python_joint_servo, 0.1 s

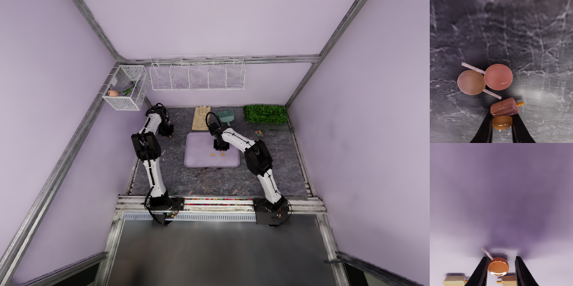R joints 39 135 108 -64 -1 40, 352 -20 17, -2 2 -100, -4 -100 -2, 33. L joints 7 142 121 -70 0 -2, 468 366 13, -4 -1 -100, 16 -99 0, 19. Camera 0 0 850, 44 3 -90, 1 -100 -3
right.servo_j([0.675, 2.351, 1.884, -1.109, -0.016, 0.692])
right.gripper.move(0.033)
left.servo_j([0.125, 2.482, 2.118, -1.226, -0.005, -0.031])
left.gripper.move(0.019)

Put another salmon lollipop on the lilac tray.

right.servo_j([0.674, 2.315, 1.878, -1.113, -0.018, 0.690])
right.gripper.move(0.034)
left.servo_j([0.122, 2.456, 2.093, -1.210, -0.005, -0.035])
left.gripper.move(0.007)
